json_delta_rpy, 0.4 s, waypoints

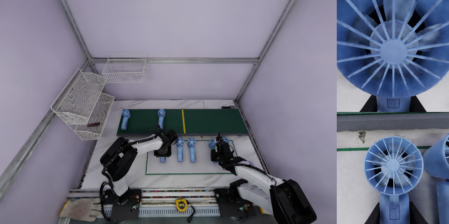R 243 -252 27, 60 0 -80, -1 -100 0, 34. L 234 86 27, 12 -1 -99, 0 -100 1, 34. Camera -118 64 894, 63 -1 -78, -1 -100 1

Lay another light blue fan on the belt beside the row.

{"right": {"position": {"x": 1.7, "y": 9.5, "z": 57.0}, "rotation": {"roll": -0.2, "pitch": -0.6, "yaw": -0.1}, "grip": 0.23}, "left": {"position": {"x": 4.5, "y": 5.9, "z": 55.9}, "rotation": {"roll": 0.7, "pitch": -0.3, "yaw": 0.0}, "grip": 0.23}}
